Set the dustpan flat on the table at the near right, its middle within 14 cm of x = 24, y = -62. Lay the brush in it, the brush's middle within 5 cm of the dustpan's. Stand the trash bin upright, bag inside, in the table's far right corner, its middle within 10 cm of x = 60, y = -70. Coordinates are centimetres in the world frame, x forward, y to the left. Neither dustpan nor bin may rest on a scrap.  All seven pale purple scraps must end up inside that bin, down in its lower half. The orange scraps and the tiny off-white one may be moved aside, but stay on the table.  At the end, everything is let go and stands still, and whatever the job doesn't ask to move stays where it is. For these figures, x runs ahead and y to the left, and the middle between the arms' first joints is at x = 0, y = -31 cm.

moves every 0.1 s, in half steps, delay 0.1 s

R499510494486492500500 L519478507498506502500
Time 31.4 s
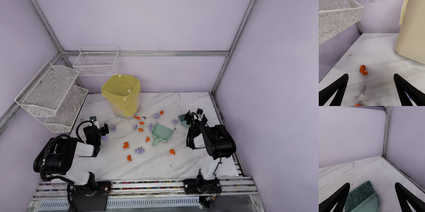C551 R566691397532512594594505468094 L395705379469538587595512529093

R496520487474484500500 L539456512496512501500
R496516487476486498500 L534450514498512502500
R494520485474484498500 L543430523500514502494
R491536482468482497500 L547436520494516501494
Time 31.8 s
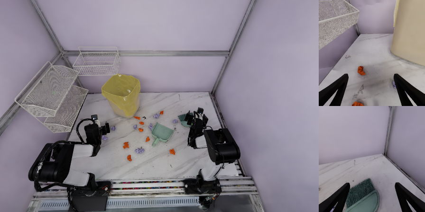C551 R565692396526519595596503473094 L399699380472539588596513525091

R493538481464482498500 L558432519489518502489
R493530481466482499500 L560424518489520502488
R491528482468480499500 L561426514488520502488
R490526484468480499500 L560430508485520504488
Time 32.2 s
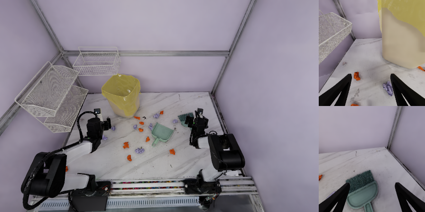C551 R565697393518535592598499481094 L408688383480542589598514516075

R492518489476484498500 L546450503487516504492
R490514488476484498500 L546446501488518502494
R490514486476484498500 L550440502486518502500
R494512485474482500500 L562420506488522502500
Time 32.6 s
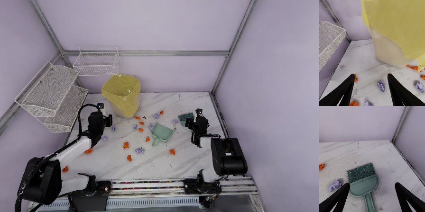C551 R564700391512547588599497489094 L414682384485549586598516508065

R496506489480486499500 L550426506494518501500
R494508487478484498500 L548432504492518501500
R490510484474484498500 L551440500488520502500
R493510483472482500500 L562424506488524502500
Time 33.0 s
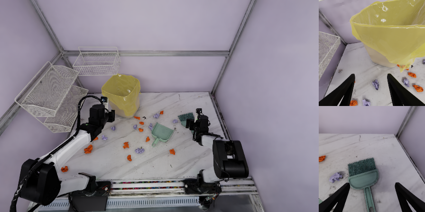C551 R564703389507557582600495495094 L422671386492552585599516499065

R494504485480486501500 L552438506491520503500
R493508481478484500500 L552450506487520504500
R492512476474484500500 L556458507483522503500
R493508479472482500500 L568444515483526503500
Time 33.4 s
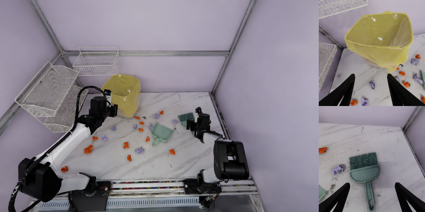C551 R563705386502566575600496502094 L429662389499556583598516490065

R495504483480484501500 L555448509488522502500
R493510479476484500494 L557456513488524502500
R490516472471482501494 L560466518483526503500
R490516472469480501488 L571462528481528503500
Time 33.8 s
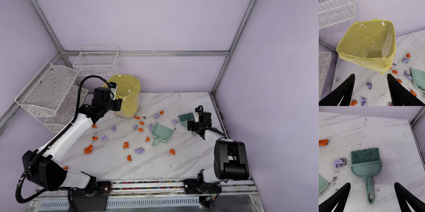C551 R563705385497573568600496509088 L437654393507561579597516480065

R493520470467480501488 L572472534482530501500
R491528466465480501488 L564486533482530501500
R492530464465482503488 L552502527484526501500
R491526468469484503488 L545506521486524502500
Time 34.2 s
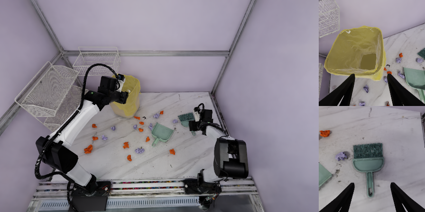C551 R562706383492581558598497517069 L447651401515567573594514467065

R492520472475488502488 L533500509489518502500
R493516479483490503488 L529494509494516501500
R493512481488494502488 L525492508496514499500
R494510487489496502489 L523494510496514499500
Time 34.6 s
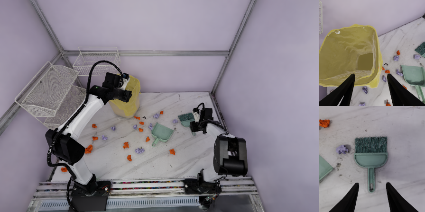C551 R562708381490585552598498521051 L450653404519571568591513461065

R496508489491496503493 L522496512496512499500
R495506491493496503500 L518496511496512499500
R495506493495498503500 L517494511498510498500
R497504495 L517494511498510498500
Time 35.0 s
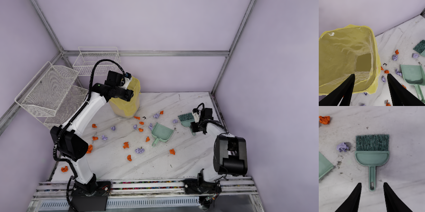C551 R562709380489586550597500523045 L452655406521573565590512458065

L515490508500510498500
L513488506500508498500
L510486502502506498500
L508484499502506498500
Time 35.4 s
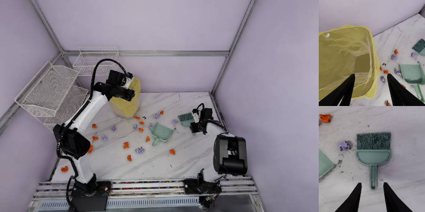C551 R561709379488586549597501523045 L453656407522574563589511456065

L506484499502506498500
L506484501502504498500
L506486501
L504492501
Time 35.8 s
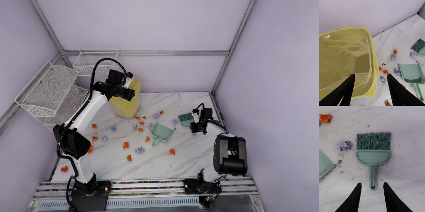C551 R561709379488586549597501523045 L454654407524573564588511455065

hold
hold
hold
hold
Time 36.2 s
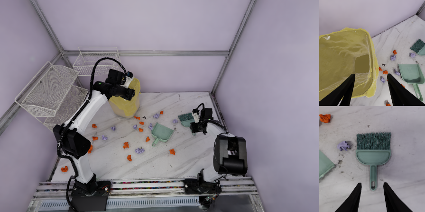C551 R561709379488586549597501523045 L454654407524574563588511454065

hold
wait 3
R501516506 L507518517
R500532512 L513538534500496498500
R500530510 L513536534
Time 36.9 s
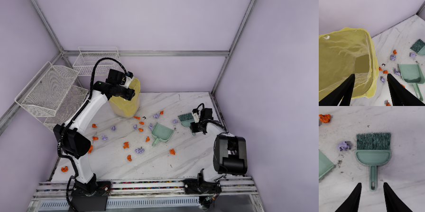C551 R561710380488586549597501523045 L455656408524574563588511454065

R499532508 L514536539502494498500
R497530506 L512528538505494497500
R497536504500500498500 L512524538507492497500
R496536497 L511518532507492497500
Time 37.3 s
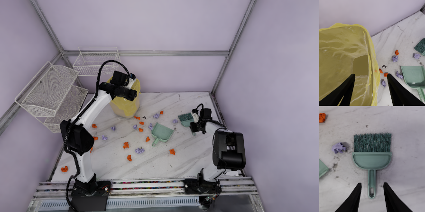C551 R562714383488586550597500523045 L456663413523575562588510454065

R498534498 L508512526507492497500
R498530498 L509506522507494497500
R498532498 L507504519506496499500
R497532495 L507508517504496499500
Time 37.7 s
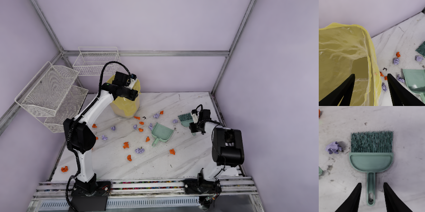C551 R562717384488586550597500523045 L457665415523574563589510455065

R497532495 L508508515
R497526493 L506502513504496499500
R495524491 L506496511506496499460
R495526491 L504494511506496499460
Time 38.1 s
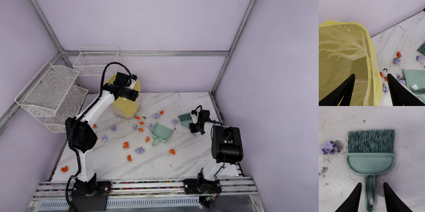C551 R562720385488586550597500523045 L457667416523575562589510455046

R495524491498500498460 L505494509506496499460
R496522489496500497460 L505494509504496499474
R496516487496500497478 L505496507504496499487
R496514487 L503496507504498499493
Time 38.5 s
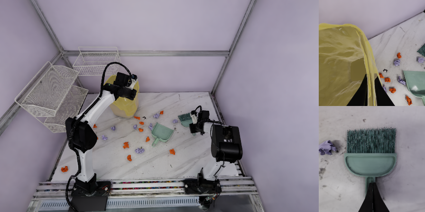C551 R562721385488585551597500523000 L458667416523574563589510456008

R498514488 L503496507504498499493
R498514488 L503496507504498499493
R498514488 L503496507
R498512488 L505496505
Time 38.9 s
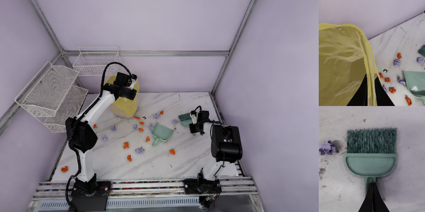C551 R562721385488585551597499523000 L458667416522574563590510457008

R498512486 L505496505
R500512486494502499500 L503496505
R501512484494502501500 L503496505
R501512484494502501500 L501498504
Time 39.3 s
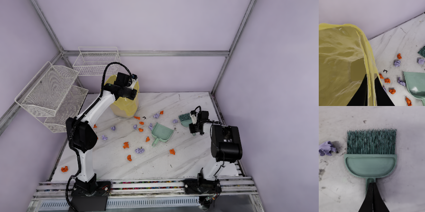C551 R561721386489585552597499523000 L458666417522574564590510458008

R499512484492500501500
R501512484492500501500
R501512484492500501500
R501512484492500501500
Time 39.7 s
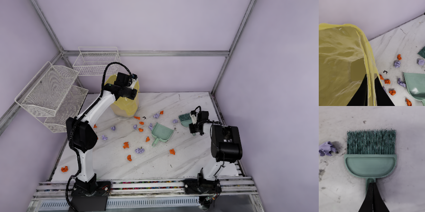C551 R561721386489584553597499523000 L458666417522573564590510458008

R501512484492500501500
R501512484492500501500
R501512484492500501500
R501512484492500501500
R501512484492500501500
R501512484492500501500
R501512484492500501500
R500512486492500501540 L507486495
R500512486492500501540 L518474491
R498510488494500501529 L535472485500502502493
R497504495498500500505 L552472480
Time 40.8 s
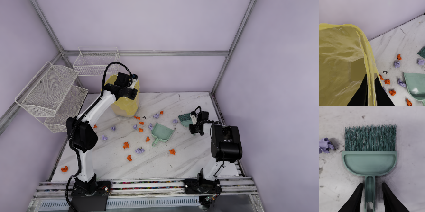C551 R562723383489587549598500522042 L460666417523574564590510457008

R500464502 L556472466500512498493
R503436496 L551470458501520496493
R503410492504502499500 L542470454501528496493
R504390499510504500500 L537472447499534496493
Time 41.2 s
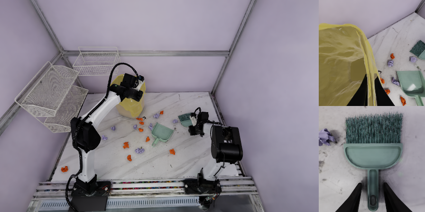C551 R561722378489590542598502522044 L469667414527574561585511449008

R507398521518504499500 L530470452499528496493
R507420532520502499500 L542470450497524493493
R506446535518502499500 L548470451497518493493
R506454537518502499500 L550472451497516493493
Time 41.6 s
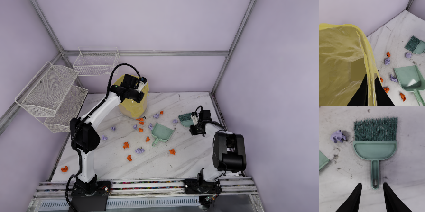C551 R561715375489591541598502522044 L474667410534574558579511440008

R505450543523502498500 L544472454497512493493
R507448548523502498500 L526472466497508493493
R505452545523502498500 L517474472497504493493
R504460537520502499500 L514474476497500493493
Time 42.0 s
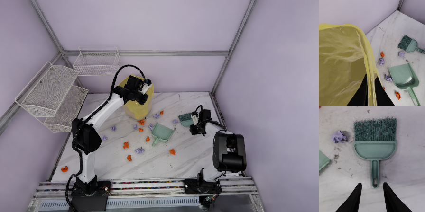C551 R561712378489589544598501521044 L479667407538574556576510436008

R502476523512500498500 L518474475497500493493
R502490511 L523476473497500493493
R501498504 L524476476497500493493
L522476477497498493493
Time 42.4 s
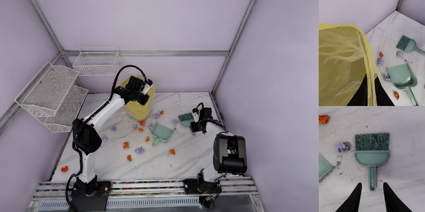C551 R562709380490586549598499521044 L482666406538574555575510435008

L515478482497498495493
L508476485499498496493
L506478489499496496493
L504478490499496496493
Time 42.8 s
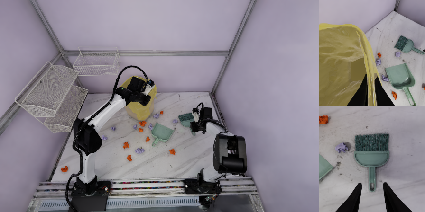C551 R562709380490586549598499521044 L483666405539574555575509434008

L502478490499496496493
L502478490499496496493
L502478490499496496493
L499478492
L499480494
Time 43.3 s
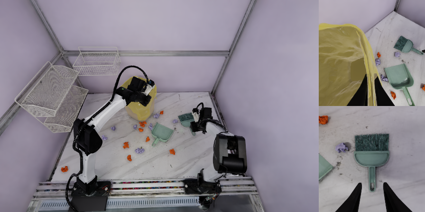C551 R562709380490586549598499521044 L484666404539574554576508435008

L496482497
L496484501
L498484502
L498486502
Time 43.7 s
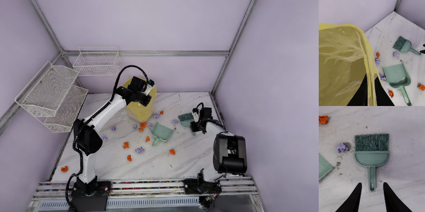C551 R562709380490586549598499521044 L484666403539575554577506436008

L498486502
L497486504
L497486504
L498486502
L498488502
L497488504
L500488502
L500490502
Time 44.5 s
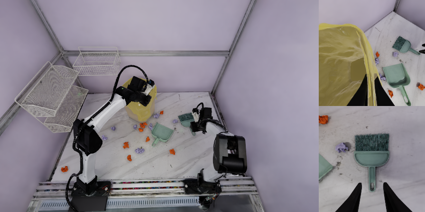C551 R562709380490586549598499521044 L484665403539575554576506436008

L500492502
L499494504
L501496504
hold
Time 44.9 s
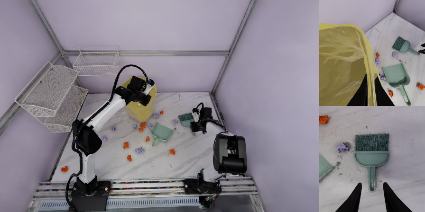C551 R562709380490586549598499521044 L484664403540574554576507435008

L501500504
L501500504
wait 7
L500504502
R497518504 L501510494497506504493
R497536508 L504514488494510509493
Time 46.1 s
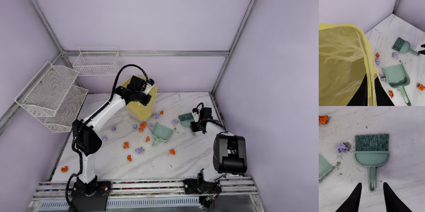C551 R562709380490586549598499521044 L484663403540573555576507435008

R498550512500498500500 L504520488494510509493
R498556512 L504528488493508507493
R497558508 L502544488491506507493
R496558510504496501500 L502548488489504506493
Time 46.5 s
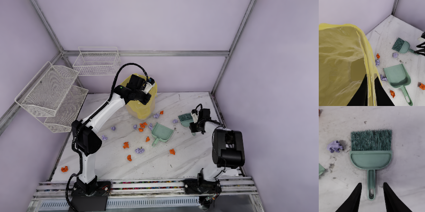C551 R562717382490587548598500521044 L485661403541572556574510433008

R495544507 L502550488489504506493
R495530507 L502548488489504504493
R495514503 L502548488489504504540
R494510501 L502544488489504504540
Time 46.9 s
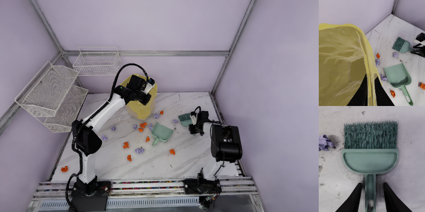C551 R562722384490587549598499522044 L484662404540572556574511433020

R495510495502498502460 L500544486487502504532
R493512491500498502460 L496560477479500507506
R494514489498498502479 L494566475476500508500
R494512489498498502479 L496558477479500507500
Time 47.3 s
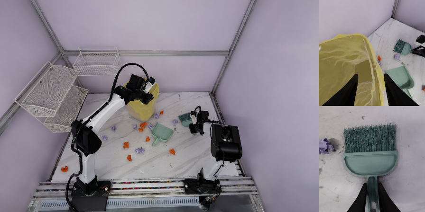C551 R562722385490586550598498522022 L485661404541571558573513433051

R494512489498500502479 L497546479483500505500
R496512487 L500532486487500504500
R496512487 L495494481489500502500
R496512487494500501490 L489456478494500501500
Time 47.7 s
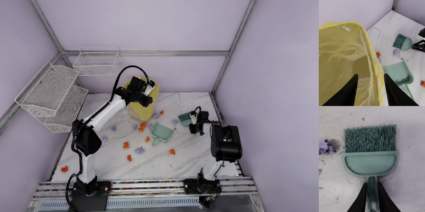C551 R562722385490585552597498522021 L484666402539576553573510432051

R496512487494500501490 L493448483
R496512485494500501490 L491432482
R496512487494500501490 L485430477
R496512487494500501490 L468434462496492497500
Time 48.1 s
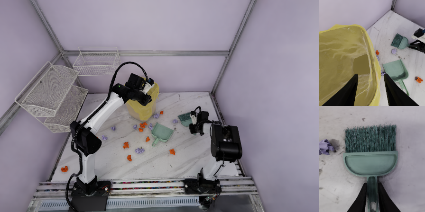C551 R562722385490585552597498522021 L482657399539576552573509432051

R496512487494500501490 L451448450492482497500
R496512487494500501490 L440474442486476498500
R496512487494500501490 L429480440488470498500
R496512487494500501490 L422482445490468496500
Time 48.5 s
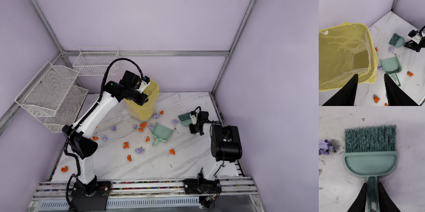C551 R562722385490585552597498522021 L476651390537578551578504437051

R496512487494500501490 L417490446490464498500
R496512487494500501490 L438490468494472499500
R496512485494500501490 L433498473494470499500
R496510487494500501490 L428510470492468499500
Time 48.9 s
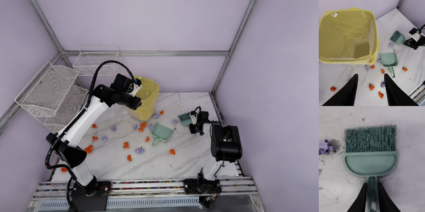C551 R562722385490585552597498522021 L468649381532580551585500447051

R496512487494500501490 L415518460490464500500
R496512485494500501490 L432504471496472499500
R496512485494500501490 L433502473498472500500
R496512485492500501490 L430512470496470499500
